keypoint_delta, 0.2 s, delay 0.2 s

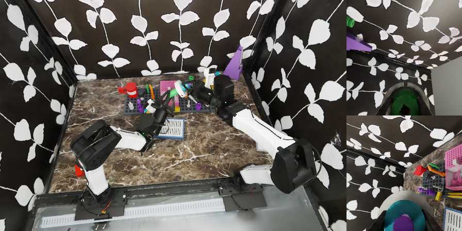R 50 585 533, -72 22 65, 43 89 17, 41. L -22 626 522, 40 -25 88, -51 -86 -1, 28. Camera 880, -1 84 55, 100 1 0

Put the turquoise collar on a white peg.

R514524510492480473452404473 L500498500514519498486471498
